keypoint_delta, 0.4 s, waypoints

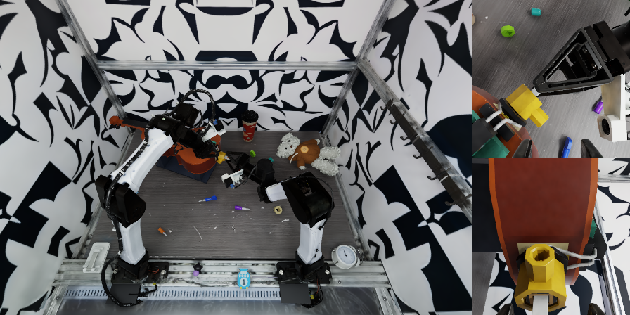R -23 715 553, -81 -2 59, 0 -100 -4, 49. L -77 636 522, 61 77 19, 42 -10 -90, 33. Camera 897, 1 79 61, 100 -1 0

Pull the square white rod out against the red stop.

R503504498502510502500501505 L501500500500501501500500501
